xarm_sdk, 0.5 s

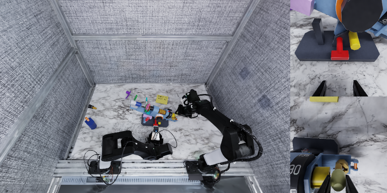R 328 -184 121, 31 37 -88, -6 -91 -41, 21. L 209 -17 48, 91 -8 -41, -8 -100 3, 40. Camera -132 55 878, 63 0 -78, 0 -100 0
right.set_servo_cartesian([328.0, -183.6, 120.7, -155.2, -15.3, -10.7])
right.set_gripper_position(187)
left.set_servo_cartesian([209.0, -17.4, 48.4, 176.1, -65.5, -0.8])
left.set_gripper_position(357)

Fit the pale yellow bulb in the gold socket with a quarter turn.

right.set_servo_cartesian([321.5, -183.8, 106.6, -156.0, -13.5, -10.5])
right.set_gripper_position(72)
left.set_servo_cartesian([208.8, -17.5, 48.5, 176.2, -65.5, -0.9])
left.set_gripper_position(354)
